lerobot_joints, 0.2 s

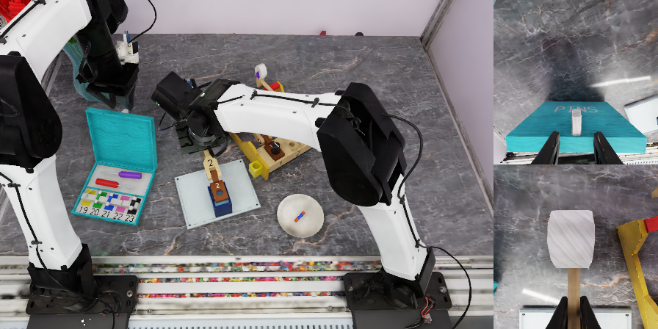R joints 56 125 100 -43 16 34, 324 89 73, 42 14 -90, 31 -95 0, 10. L joints -7 116 109 -86 0 4, 369 260 146, -8 0 -100, -20 -98 2, 32. Camera -120 2 709, 51 -2 -86, -1 -100 1
{"right_j1.pos": 55.7, "right_j2.pos": 124.9, "right_j3.pos": 100.3, "right_j4.pos": -43.5, "right_j5.pos": 15.8, "right_j6.pos": 34.0, "right_grip.pos": 11, "left_j1.pos": -7.0, "left_j2.pos": 116.0, "left_j3.pos": 108.7, "left_j4.pos": -86.3, "left_j5.pos": 0.2, "left_j6.pos": 4.3, "left_grip.pos": 35}

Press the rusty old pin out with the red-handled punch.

{"right_j1.pos": 55.7, "right_j2.pos": 124.9, "right_j3.pos": 100.3, "right_j4.pos": -43.5, "right_j5.pos": 15.8, "right_j6.pos": 34.0, "right_grip.pos": 0, "left_j1.pos": -5.2, "left_j2.pos": 102.1, "left_j3.pos": 95.9, "left_j4.pos": -80.9, "left_j5.pos": 3.4, "left_j6.pos": 19.5, "left_grip.pos": 25}
